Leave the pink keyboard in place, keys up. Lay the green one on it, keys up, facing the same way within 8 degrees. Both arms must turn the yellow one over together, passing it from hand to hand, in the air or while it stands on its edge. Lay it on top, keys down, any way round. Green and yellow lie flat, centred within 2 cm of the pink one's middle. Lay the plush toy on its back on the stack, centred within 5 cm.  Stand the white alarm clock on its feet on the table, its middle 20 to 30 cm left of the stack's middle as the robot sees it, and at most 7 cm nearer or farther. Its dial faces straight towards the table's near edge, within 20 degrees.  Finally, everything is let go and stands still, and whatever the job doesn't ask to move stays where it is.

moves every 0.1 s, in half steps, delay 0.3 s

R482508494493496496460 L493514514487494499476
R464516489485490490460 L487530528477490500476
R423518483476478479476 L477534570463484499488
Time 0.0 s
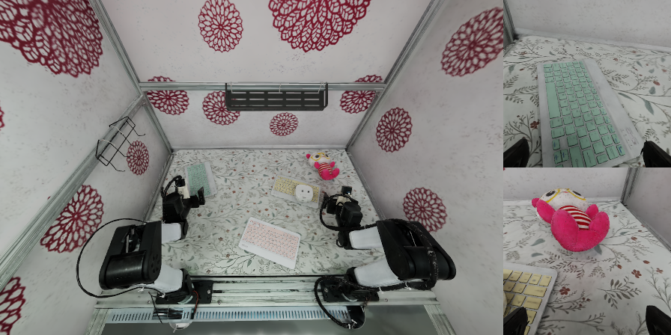C550 R600680355520531593598497480094 L427675361502533594599490502094

R389512478472466472500 L471536601452478500500
R360504479473456468500 L468530624448474499500
R353498483474454463500 L469534626444474500500
R349496486478452462500 L469542611442474499500
R349496484479452460500 L472546598442474499500
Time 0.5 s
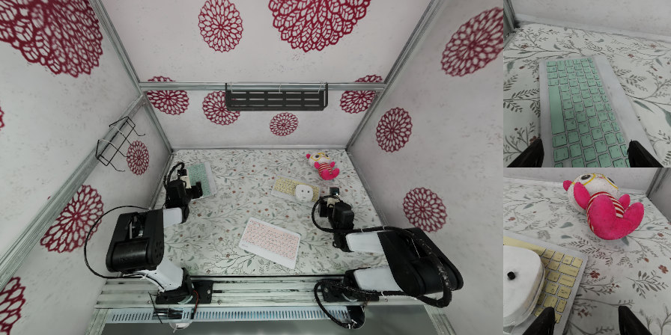C550 R585682352508540591599487497051 L424678375496547588599491510070

R350498481481450459500 L476544581444476498500
R351498483481448458500 L479542572448478499500
R350504481483446457500 L482538558454482500500
R350506479483444457500 L486532549461484500500
R347508476484442457500 L492526533471488499500
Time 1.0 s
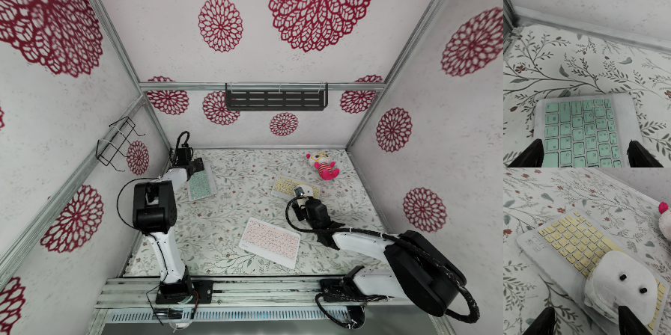C550 R550680349483550585588469536051 L418678406485567573597495524070

R344508475486440456500 L496516524482490501500
R342508471489436457500 L501516504485494500500
R343508471489434457500 L503516495490496501500
R347508468489432457500 L504514491492496500500
R347510468489432457500 L502512493494496502500
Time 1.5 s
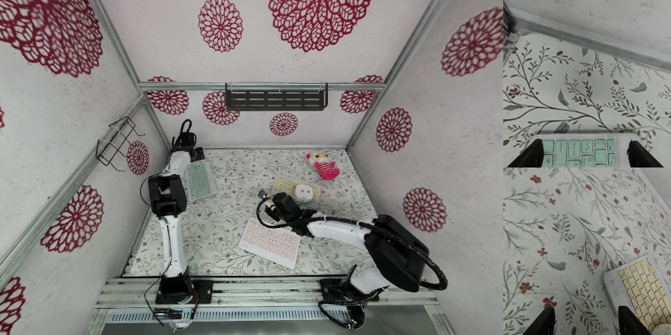C550 R517679347467563570558455568051 L415679420480575563595499531070

R352512462491430457500 L503510495494496502500
R355516459491430457500 L503510497
R370518460491434459500 L504508499
R380518461492438461500 L502504499
R404516465493448467500
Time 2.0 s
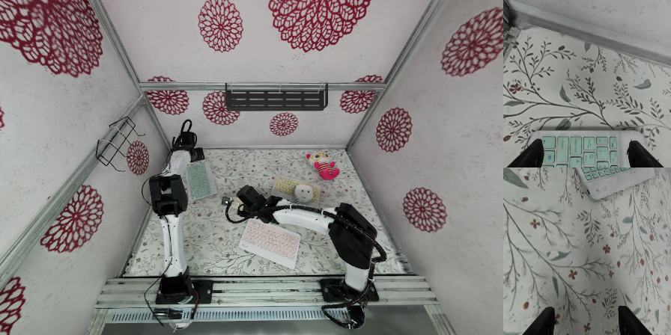C550 R482678345456573552515449585051 L415681419479577560595500533070

R420516469494456470500
R446514475494468479500 L499496502
R462510481496478486500
R489516480495486487500
R498516484496492491500
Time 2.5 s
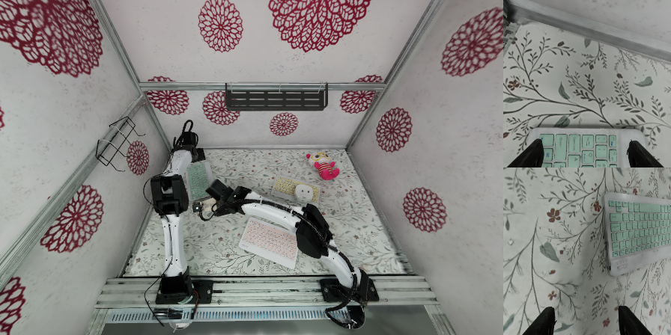C550 R455676343452579538480449583051 L416681418479578559594501533070

R502514485494494493500
R500514485495494495500
R498512486495494495500
R497512488497496497500
R497510490
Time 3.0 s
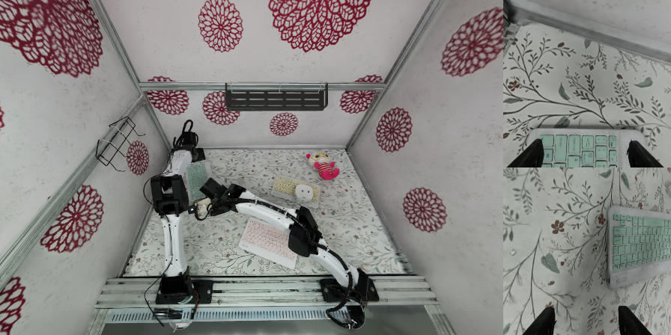C550 R452677342453581535474450582051 L416681418478578559594501534070

R498506492
R498506494
R501506498
hold
hold
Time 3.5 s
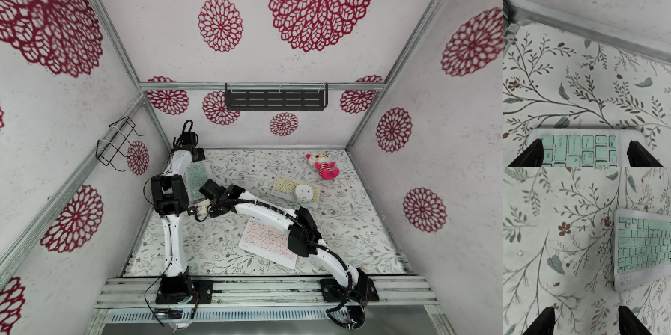C550 R451677341454582533472451583051 L416681418478578559594501534070

hold
R494508502 L497506505
R489514499501500502500 L495512512498500499500
R483528498 L490520525
R483518498 L491518519
R485510500 L495516505
R492504502 L500512492
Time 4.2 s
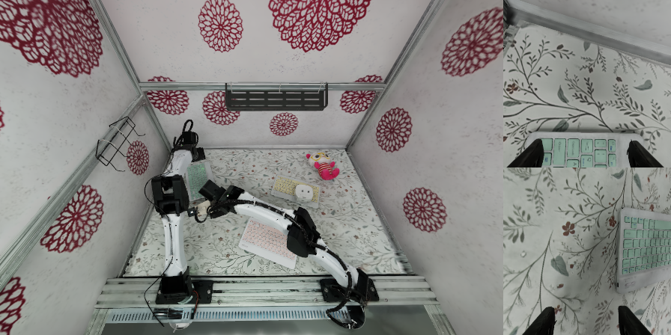C550 R451680340455583532471452583051 L415682420478578559594501534070

R495500503 L498502494
R495500505
R495496505
R497496503
R499496502
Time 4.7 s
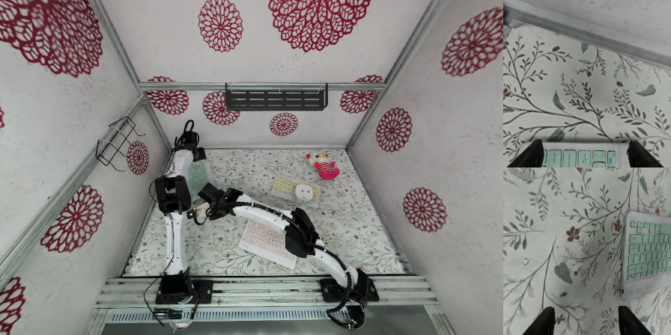C550 R450682340454583532470452582051 L415684422479579558594501533070

hold
hold
hold
hold
hold
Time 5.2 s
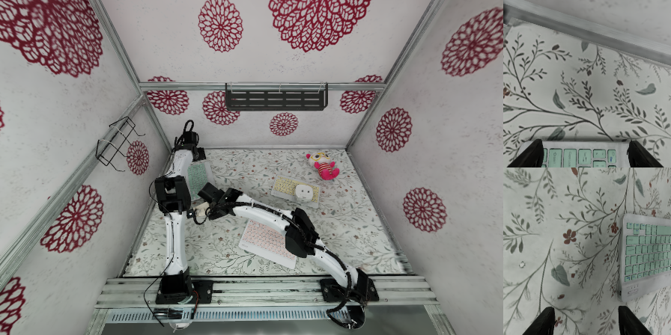C550 R449681340453582532471451582051 L415684422479579558594501533070

hold
R501504502
R500510500502502501500
R500522500 L499500504502500501500
R499530498 L498502509504500501500
R493514498503500503500 L496514516507500502500
R488504501504500507500 L494524524509500502500
R490502501503500505500 L493540522507500502500
R494508500 L493558514
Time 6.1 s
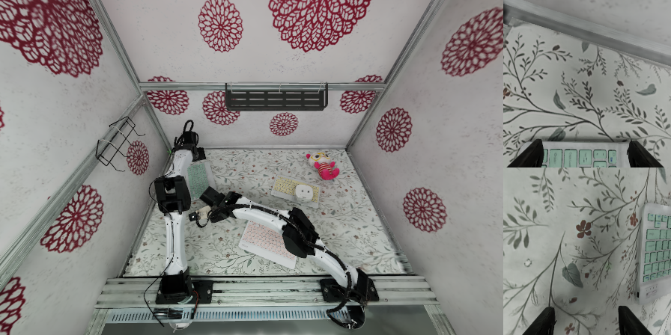C550 R451689340456584532471453583051 L415684422479579558594500533070

R496508499 L496560507
R496512499 L496558501
R495512497 L496552501
R493508498 L496546501498500501500
R493506498 L496542501
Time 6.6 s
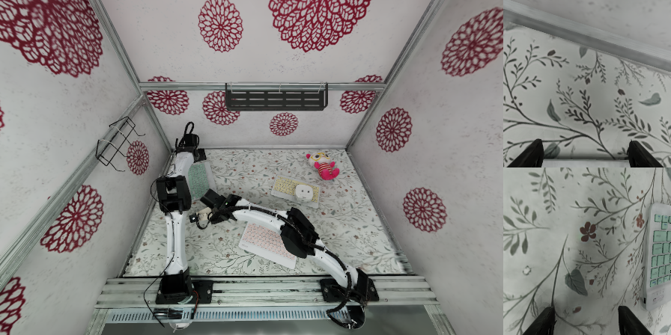C550 R450692340455583533472452583051 L415689425479576561594499533070

R496508499 L498540499
R498508499 L498538499
R501508496 L499540496
R503510495 L498540494
R505510495 L500542494
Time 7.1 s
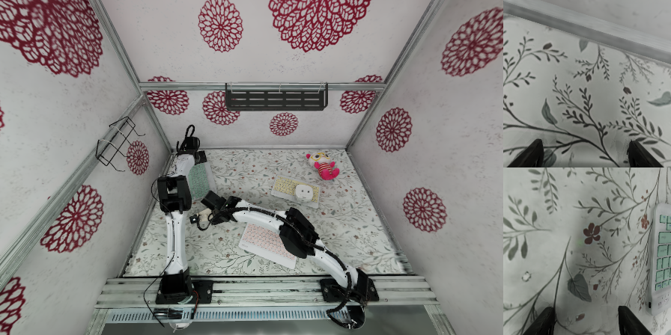C550 R449694340454582533472451583051 L414693425479576561594499534070

R507510494 L498536494
R508510492 L499530496
R508510492 L498530494
R509510494497498495500 L498530494
R511510493496498493500 L500530494494502502500
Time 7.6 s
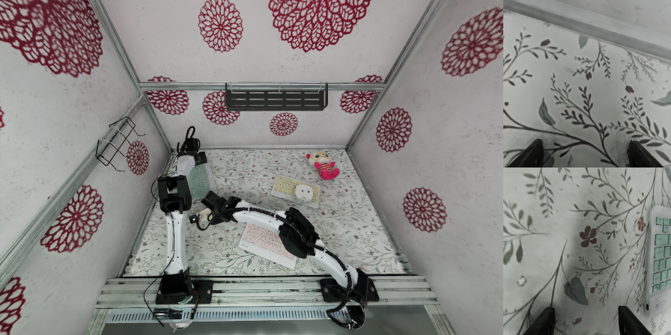C550 R449694340453581534473450582051 L414695425479576561594499534070

R511510493496498493500 L498526494
R511510493497498495500 L499516496
R511510493497498495500 L499512496
R511510493497498495500 L500512494
R511510493497498495500 L500512494
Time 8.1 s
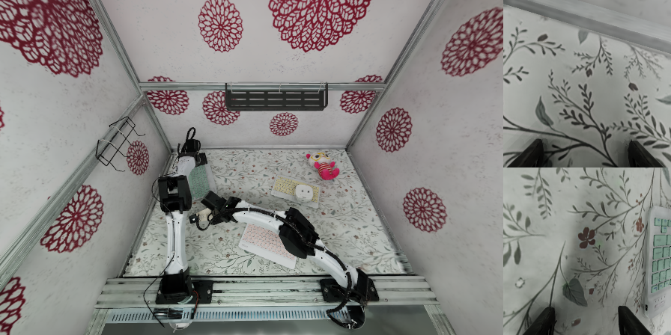C550 R449694340452581535474449582051 L414697425479576561594500533070

R509508494497498495500 L500510494
R509508494 L500510492
R509508494 L502510491
R507508494 L502510491
R507508496 L500510494
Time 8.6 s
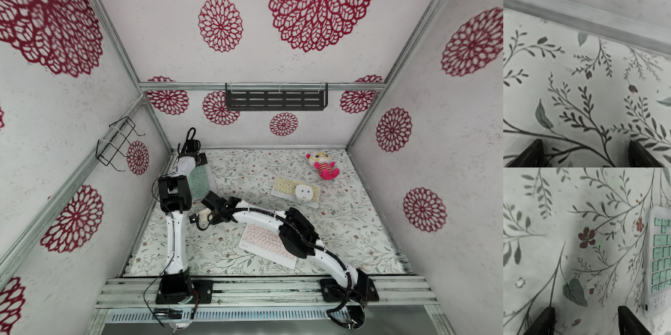C550 R449694340452581535473449582051 L414697426479576562595500533070

R505506497 L500510494
R505506497 L500510494
R505506497 L500510494
R503504497 L501510489
R504502499 L503510487
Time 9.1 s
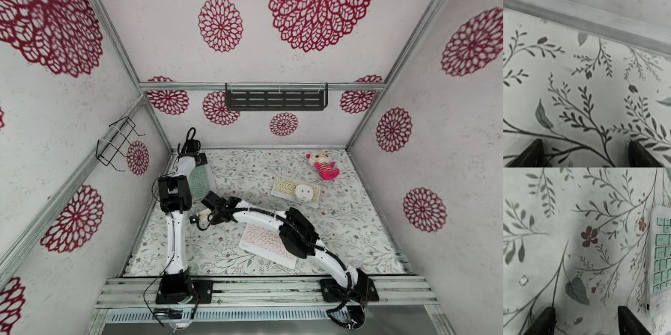C550 R449694340453581534473450582050 L414697426479576562595500533070

L507510473491498498500
L512510460488498495500
L518508444480498493500
L524508427470498489500
L530508418462500489500
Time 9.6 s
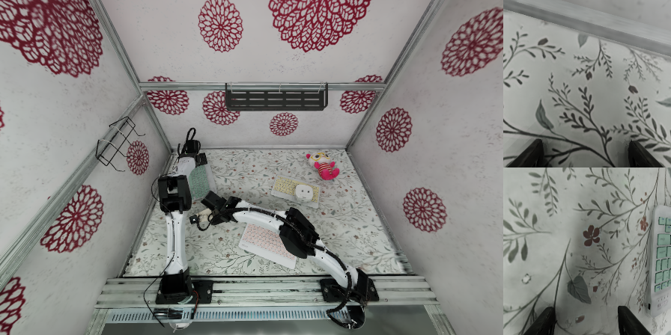C550 R449694340453582533472450582050 L414697426478575563595500533070

L533508406457502486500
L535510398453502487500
L538510393451502486500
L541510390451502486500
L545512387448502485500
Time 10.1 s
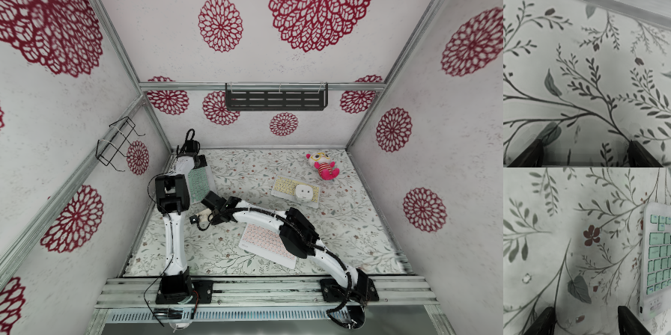C550 R449694340453582533472451582050 L415696418481581555594499535070

L546514385448502485500
L550514383446504485500
L551514385448504485500
L550514390453502486500
L543514398460502488500
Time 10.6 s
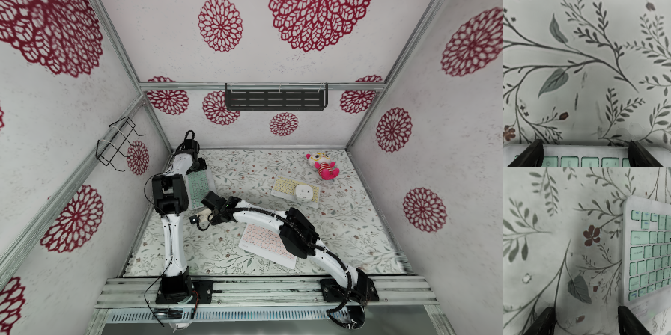C550 R449694340453582533472451582050 L418696407486590540594499535070

L541512404464502489500
L539512411469502492500
L537512420473502493500
L533510429478500493500
L530510440480500495500
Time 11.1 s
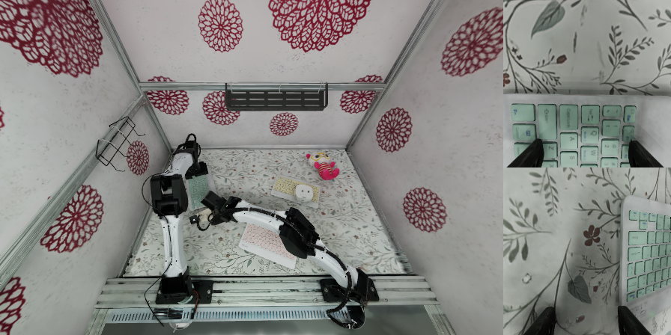C550 R449694340453582533472451582050 L422696396490596527594500534070

L527510452482502494500
L524510457482502496500
L524510458482502496500
L522510459482502496500
L522510459482502496500
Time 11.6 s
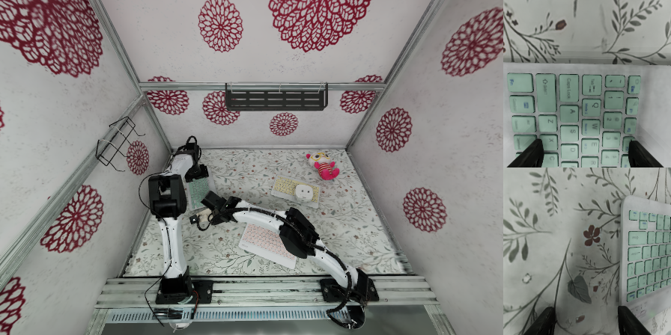C550 R449694340453582533472451582050 L424696391492597524594500534070

L524510458482502496500
L524510458482502496500
L522510459482502496500
L519508468487502497500
L515504478491502498500
L507496488494502500500
L499486498498502501500
L487474530505500503500
L477462564514500507500
L471462594525502510500
L466464608533502514500
L467472595530500513500
L473476586530500513500
L480484559523500508500
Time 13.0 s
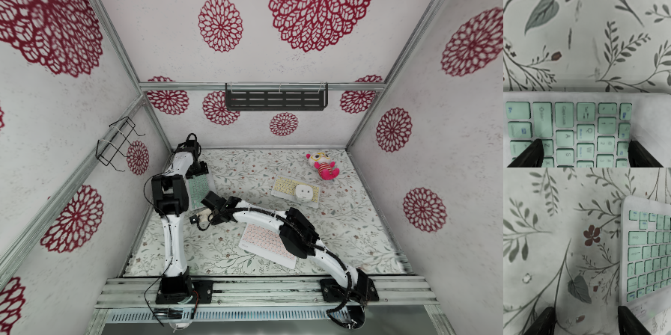C550 R449694340453582533472451582050 L422696398491596527594499534070

L485490539517500508500
L488498532514500507500
L489506528512500505500
L492510523510500506500
L492514517507500504500
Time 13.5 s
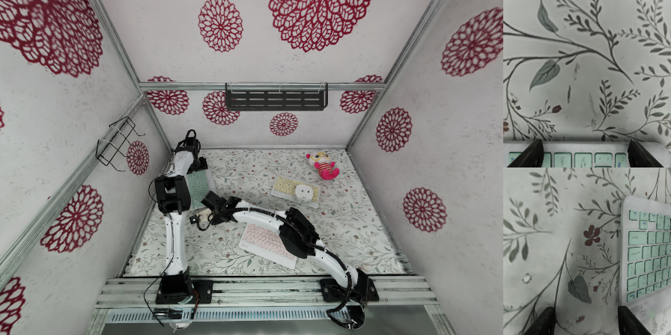C550 R449694340453582533472451582050 L420696407488593535594499534070

L494516510503500505500
L497512505
L498508501
L500508500
L500508500
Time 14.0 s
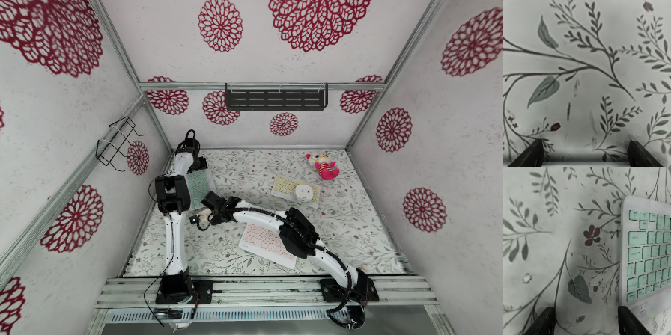C550 R449694340453582533472451582050 L418697410487591540594498534070

L500508500
L500508500
L498508501
L499508498
L499506498
L499506498
L501506498
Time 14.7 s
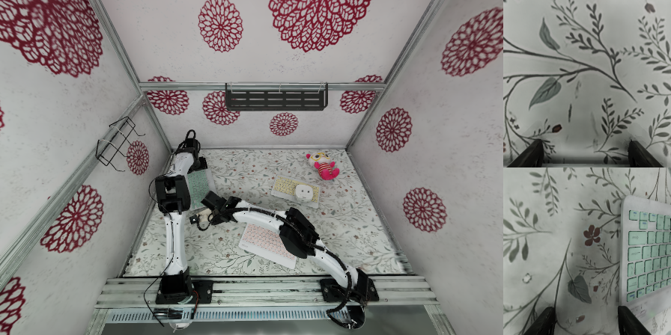C550 R449694340453582533472451582050 L418697410486591540594500534070

L501506498
L503506495
L504506491
L509506479495500497500
L512508466491500496500
L521508445481500492500
L527510421470500487500
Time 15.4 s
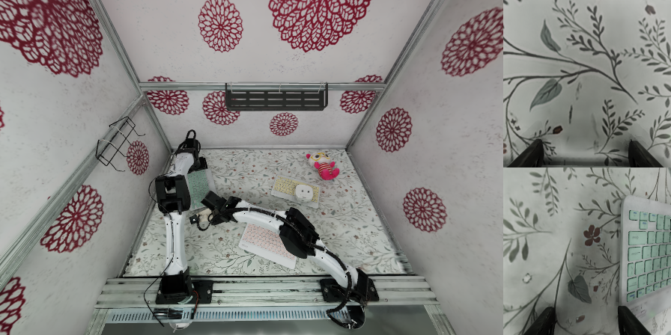C550 R449694340453582533472451582050 L418697410485590541594500534070

L532510403461500485500
L537512389454502483500
L540512386452502484500
L543510387454502483500
L543510389457502484500
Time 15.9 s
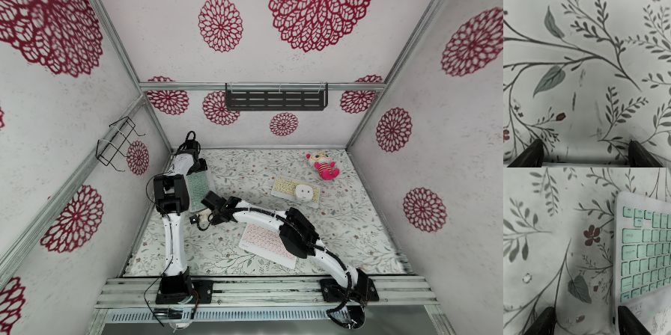C550 R449694340453582533472451582050 L418697407485591539594500535070

L544510391461502485500
L542510400465502486500
L540508409470502489500
L535508422475502490500
L532508434477502492500
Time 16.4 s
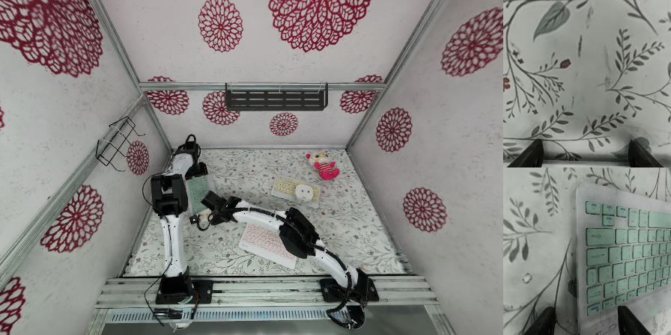C550 R449694340453582533472451582050 L421697396489596527593500536070

L530508442477504492500
L529508445477504492500
L529508445477504492500
L529508445477504492500
L529508445477504492500
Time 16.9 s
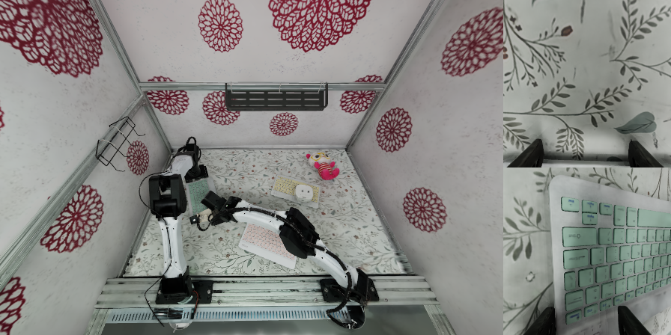C550 R450694339454582533472451583050 L423698392490596525593500536070

L529508445477504492500
L529508445477504492500
L529508445477504492500
R495494512507500502500 L524512458477504492500
R492488519511500503500 L520514472477504492500
R488480532518500506500 L519514470477504492500
R483470544525500510500 L521514470479504491500
R482458540533502514500 L521514470483504492500
R483444538542504518500 L519514470483502492500
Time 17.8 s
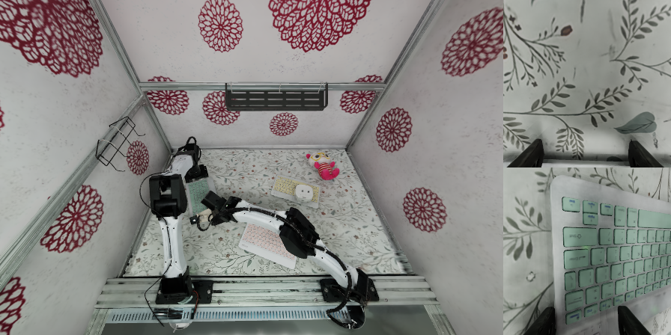C550 R450694339453582533471451582050 L423697392490597523593501536070

R483430538547506523500 L519514470483502492500
R481416538550506524500 L519514470483504492500
R477404539553506528500 L520514472483504492500
R473392538554506531500 L520514472483502492500
R469378539555506535500 L519514470483502492500
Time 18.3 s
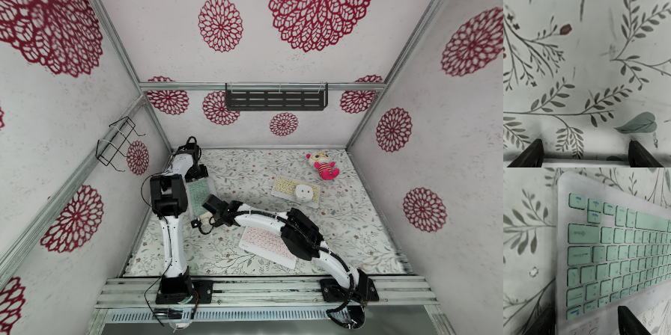C550 R450694339452578540468442575050 L423697392490597522593501536070

R465366540556506539500 L519514470485502491500
R463352539557506543500 L520514472485504491500
R461338539560506548500 L519514470485502491500
R454338545552506548500 L519514470485502491500
R448336553546508550500 L519514470485502491500
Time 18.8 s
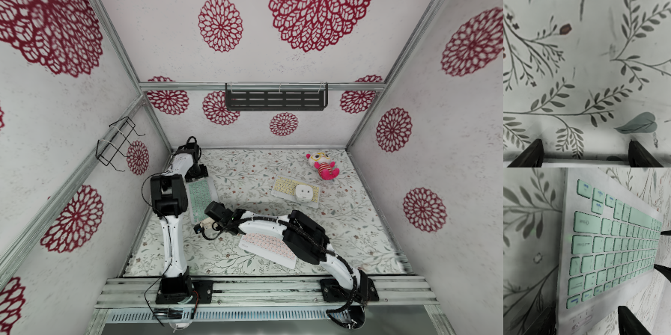C550 R453693339451569553465429561050 L423697392490597521593501536070

R446336555540508550500 L519514470485502491500
R447338559538510552500 L519514470486502493500
R450340561536512552500 L519514470486502493500
R450338561535512553500 L519514470486504493500
R450340561533514555500 L519514470485504491500
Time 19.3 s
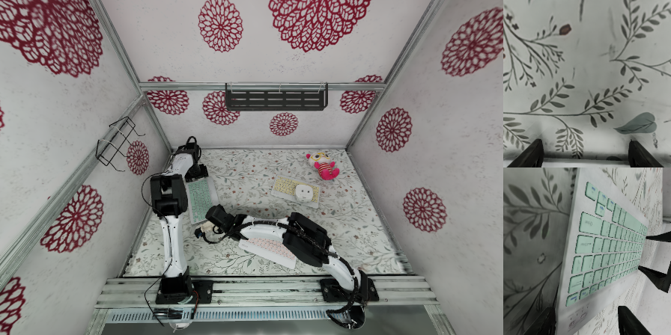C550 R452692338448563558462423551050 L423698392491597522593501536070

R450340561533514555500 L519514470486502493500
R450340561533514555500 L519514470486502493500
R450340561533514555500 L519514470486502493500
R451344558533514553500 L520514468483504492500
R453348558530512552500 L522514465483502492500
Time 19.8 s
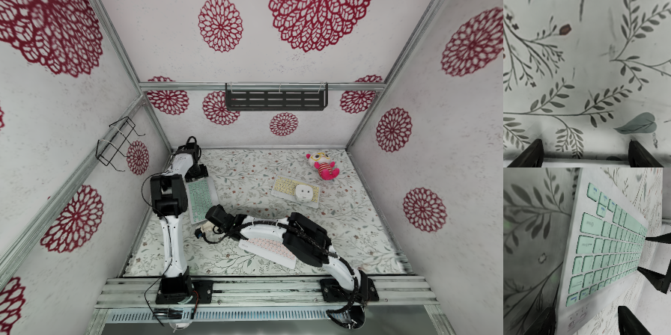C550 R452691338448563558462423550050 L423698392491597522593501536070

R456358553530512550500 L523514463481502491500
R461368549527510549500 L524516458479502491500
R463372549527510547500 L526516456479502489500
R465356548524510545500 L526516456479502489500
R466342550520510546500 L526516456479502489500
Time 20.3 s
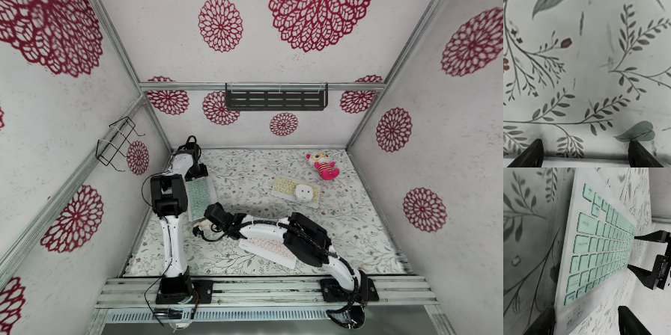C550 R450688339447560560464420549051 L422697394489596524594502535070

R468328552518510545500 L526516456479502489500
R472320553516512543500 L526516456479502489500
R476332550516512543500 L527516454479502489500
R478350549516510545500 L527516454479502489500
R479376545517510541500 L527516454478502487500
R480400540514508538500 L527516452478502487500
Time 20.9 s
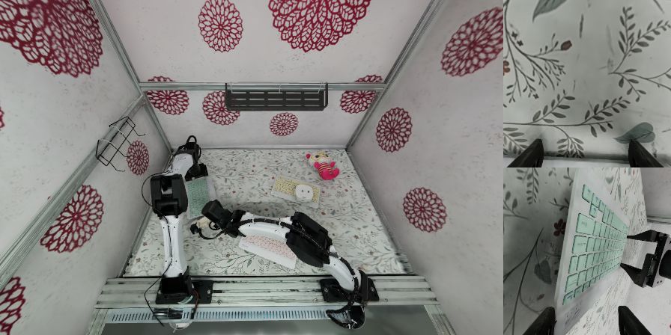C550 R449681340448560560465420549051 L422697394489596525594502535070

R481410538514508536500 L527516452476502488500
R481410538514508536500 L527516454478502487500
R481412538514508536500 L527516454478502487500
R481412538515508535500 L527516454478502487500
R479408539515508533500 L526516456478502487500
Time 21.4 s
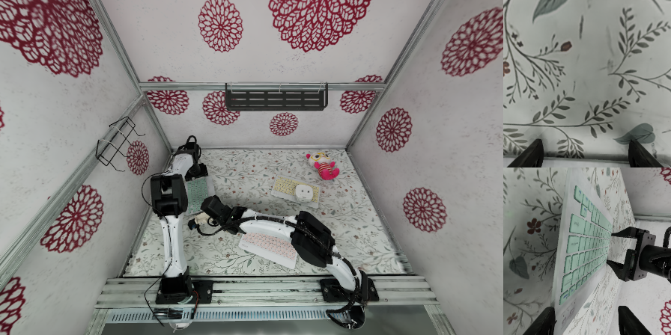C550 R449675341446558561468419548051 L422697394489596525594502535070

R480406540515508533500 L525516460478502487500
R480404540515508533500 L522516465478502487500
R482412540515506533500 L523516463478500487500
R483434523509504527500 L522516465479500489500
R477450500508498521500 L522516465481500491500
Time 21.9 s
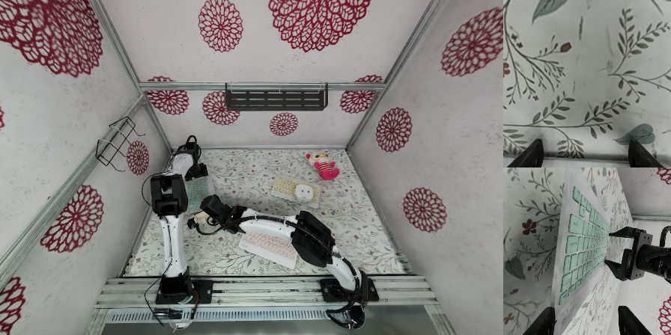C550 R448673343446556563471417548051 L422697394489596524594502535070

R474454486505496519500 L520514466481500491500
R472454487505496519500 L520514466483502492500
R472454487505494519500 L520514466483502492500
R477456490505496519500 L522516465483502492500
R481464492504496515500 L520516466483500492500
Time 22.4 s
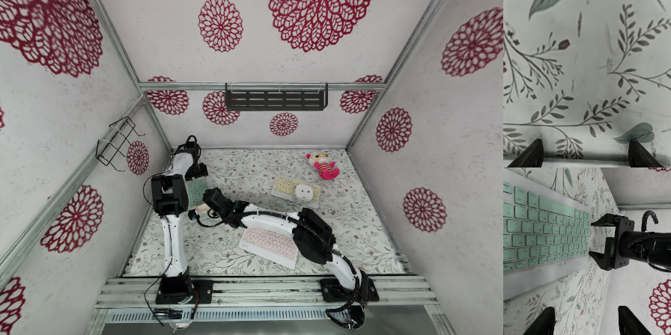C550 R449669349446551567477415546051 L422697394490597523594501535070

R485474491503496510500 L520516466483500492500
R489490490501496504500 L520516466483500492500
R494502493 L520514466483502492500
R499508496 L520514466483502492500
R502508499 L522516465483502492500
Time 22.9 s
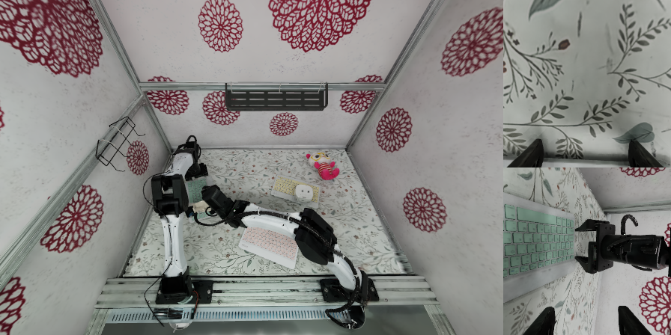C550 R447663349442544568484412544051 L422697394490597522594501535070

R502508499 L520516466483500492500
R502508501 L520516466483500492500
R502506501 L522514465483500492500
R502506501 L520514466483502492500
R502506501 L520516466483502492500
R502506501 L520516466483502492500
R502506501 L522514465483500492500
R502506499 L522514465483500492500
R502506499 L520516466483500492500
R502506499 L520516466483502492500
R502506499 L520514466483502492500
R502506499 L520514466483502492500
R515502500498500501500 L522516465483500492500
R525500500499500502500 L522516465483500492500
R549512489483502506500 L519514468485502491500
R561512482467506515500 L517512471486504493500
R558512477441518526500 L512510476490504494500
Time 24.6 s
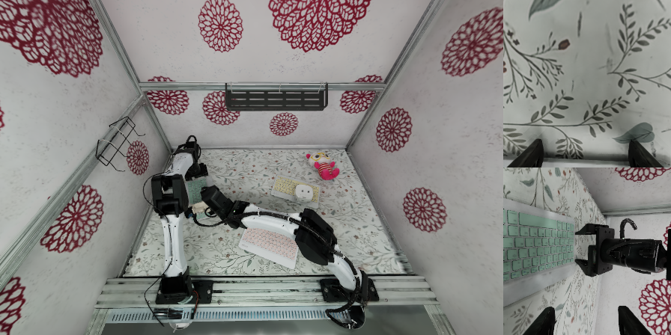C550 R447663348441545567483412544051 L422697394490597522594501535070

R549516473417528532500 L507506480493506496500
R536526464403536532500 L510506468492506494500
R529538453392540528500 L512506458492506494500
R526534448383552527500 L522506432488504493500
R525532446374562525500 L530508407481502492500
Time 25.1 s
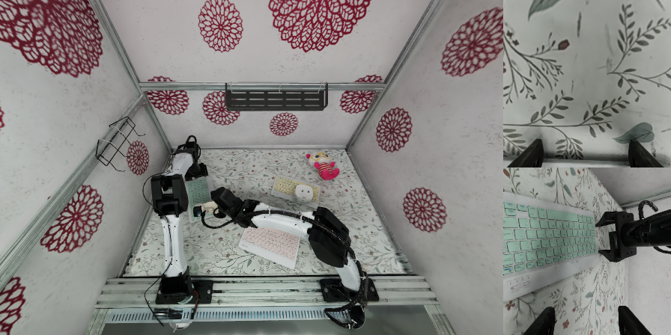C550 R456666343440556557494426567051 L422698394491597523594501534070

R528542447374568516500 L534508394477502492500
R530560449375568506500 L538508393475500490500
R500500500500500500500 L500500500500500500500
R500500500500500500500 L500500500
R499494504510496499500 L497498519
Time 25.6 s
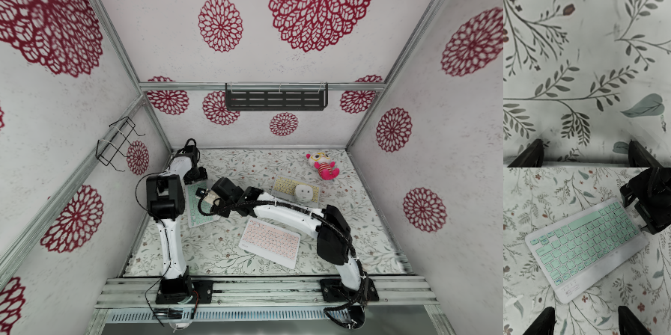C550 R459663335440573532530484594051 L423698389491597525594500533070

R497482505 L502500508
R497484503 L499500504
R497488503 L500500506
R498490501 L499500504
R498490501 L499500504
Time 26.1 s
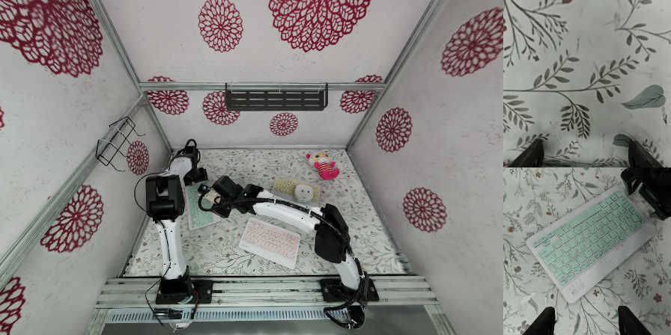C550 R459665335441575529534490594051 L423698387491597524594500533070

R499492502 L499500504
R501494502 L499500504
R500496500 L499500504
L499500504
L499500504
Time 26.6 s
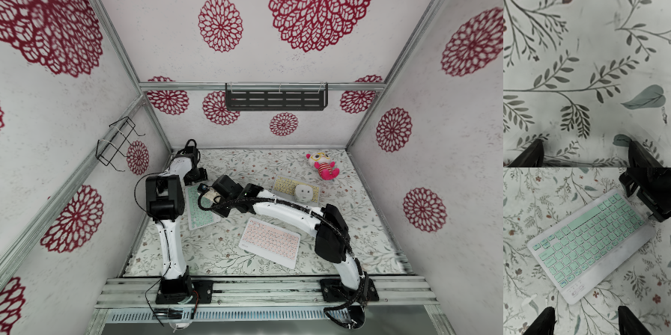C550 R459664335440575530534490593051 L423698387491597524594500533070

R510512491485510498500 L499498502498500499500
R516522483467520494500 L499496498496500499500
R520532468436542492500 L502494491486502495500
R519542456408560489500 L506492482477502492500
R517568448395568486500 L507490486475502490500
R525598444387568478500 L509490487474502488500
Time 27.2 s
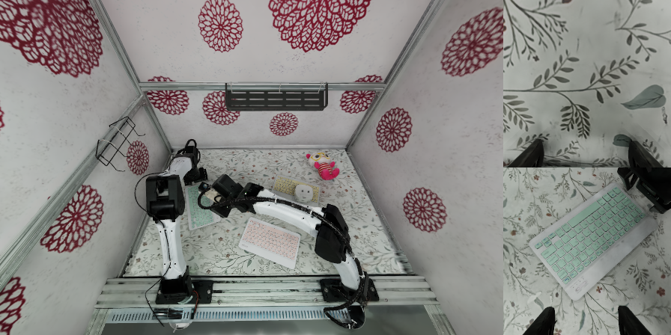C550 R460663334442577528541497591051 L423698387492597523594501533070

R530608449384568477500 L507490494481502491500
R529596459385568479500 L506488500490502492500
R526578473411554482500 L506488500495502495500
R522564480434538486500 L506488500
R516552481458522488500 L506488500
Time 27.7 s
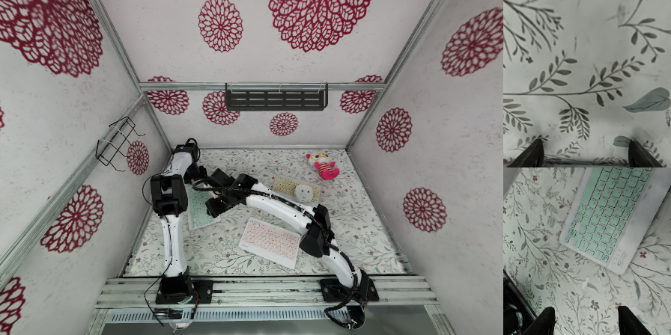C550 R460665327448585504570540559051 L423698387495599510595502532070

R508544483473510491500 L504488501
R508546490481504491500 L504488501
R507546494485502491500 L504488501
R505546497489500490500 L504488501
R506546498490500492500 L504488501
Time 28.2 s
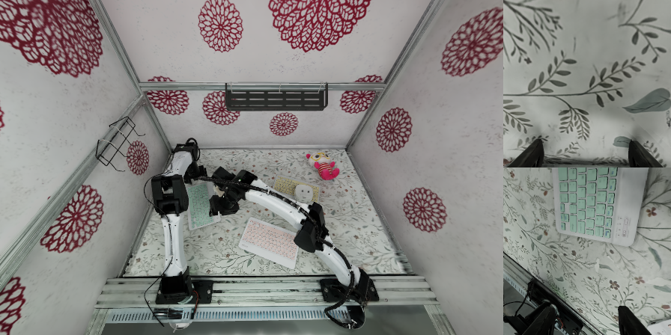C550 R462668324450586489581551529051 L423698387495599509595502532070

R506540498492500492500 L503488503
R506526500495500495500 L502488506
R506516500 L500488508
R504510501 L499488511506498500500
R502506499 L499488511506498500500
